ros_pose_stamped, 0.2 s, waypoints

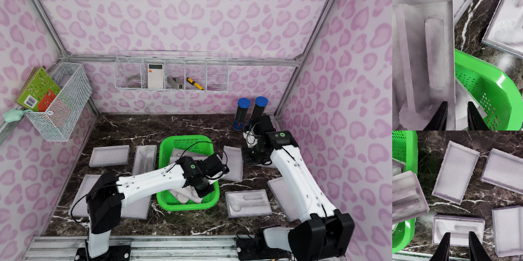R 282 -271 218, 33 3 -94, 11 -99 0, 21. L 223 -92 122, 26 -23 -94, -91 -40 -15, 25. Camera -109 -32 876, 64 -4 -77, -5 -100 1
right_pose: {position: {x: 0.2821, y: -0.2714, z: 0.2181}, orientation: {x: -0.985, y: -0.054, z: -0.166, w: 0.008}}
right_gripper: {position: 0.0211}
left_pose: {position: {x: 0.2228, y: -0.0923, z: 0.1225}, orientation: {x: 0.817, y: -0.549, z: 0.173, w: 0.024}}
left_gripper: {position: 0.0251}

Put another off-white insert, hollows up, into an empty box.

right_pose: {position: {x: 0.2818, y: -0.2714, z: 0.2179}, orientation: {x: -0.985, y: -0.055, z: -0.166, w: 0.008}}
right_gripper: {position: 0.0217}
left_pose: {position: {x: 0.2227, y: -0.0924, z: 0.1188}, orientation: {x: 0.819, y: -0.547, z: 0.169, w: 0.024}}
left_gripper: {position: 0.0247}
